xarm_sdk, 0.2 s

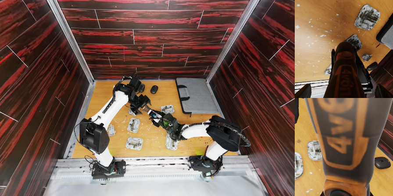R 305 14 125, 79 55 -28, 61 -65 45, 41. L 299 64 202, 3 -51 -86, 47 -75 47, 76. Camera -109 90 862, 60 -5 -80, -7 -100 1
right.set_servo_cartesian([304.6, 14.3, 125.5, 121.6, -57.8, 97.2])
right.set_gripper_position(384)
left.set_servo_cartesian([299.2, 63.8, 202.2, 151.5, 12.6, 25.7])
left.set_gripper_position(720)

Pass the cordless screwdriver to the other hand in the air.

right.set_servo_cartesian([304.2, 14.7, 124.9, 121.8, -57.7, 97.1])
right.set_gripper_position(0)
left.set_servo_cartesian([304.2, 61.9, 193.7, 151.6, 11.3, 26.3])
left.set_gripper_position(721)
